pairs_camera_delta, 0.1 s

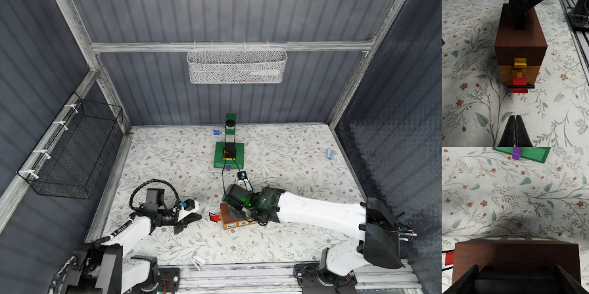R 82 207 793, -10 13 99, 98 -16 12, 80. L -87 271 821, 87 16 47, 20 75 -63, 0. Camera 880, -1 -63 -77

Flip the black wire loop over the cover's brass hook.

R: position x=+5 y=+5 z=+6 rotation rx=-1.4 ry=+0.5 rz=-0.2 grip=-42
